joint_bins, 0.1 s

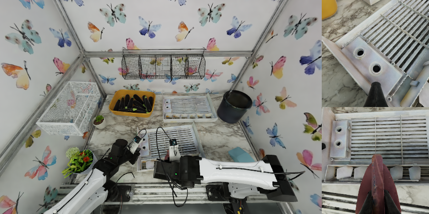R joints 82 88 72 -64 31 72, 124 -16 161, 52 10 -85, 13 -99 -3, 17. L joints -24 45 16 -15 11 11, 213 175 71, 56 -46 -69, -63 -77 0, 0. Camera -53 42 802, 63 0 -77, -1 -100 0

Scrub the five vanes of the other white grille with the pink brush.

131 128 129 126 129 131 0 128 128 128 128 128 128 0
